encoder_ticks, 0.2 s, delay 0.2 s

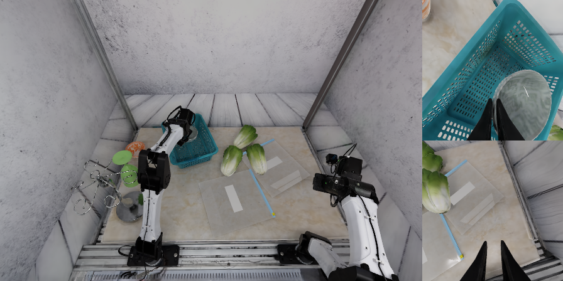R joints -21 53 52 -55 -4 -5, 231 -383 195, 55 -15 -82, -26 -97 0, 24. L joints -13 129 117 -51 -17 -66, 541 236 128, 48 21 -85, 77 -57 29, 6. Camera -134 73 878, 66 -1 -75, -1 -100 0
1814,2651,2636,1420,2001,1990,24,1897,3514,3375,1465,1850,1297,6

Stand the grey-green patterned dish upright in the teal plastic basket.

1814,2651,2636,1420,2001,1990,24,1895,3521,3292,1550,1851,1299,0
